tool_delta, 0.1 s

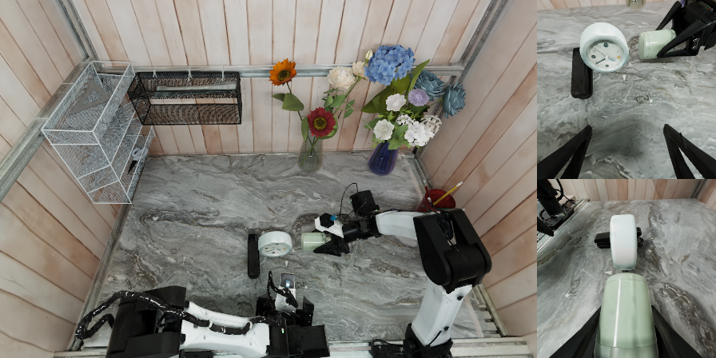R 142 830 435, -86 51 -3, -2 1 100, 56. L 39 808 256, 11 63 77, 99 0 -14, 93. Camera 883, -1 77 64, 100 1 0

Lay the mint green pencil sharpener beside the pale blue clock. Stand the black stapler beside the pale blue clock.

R500500500500500500460 L493506505501505501501
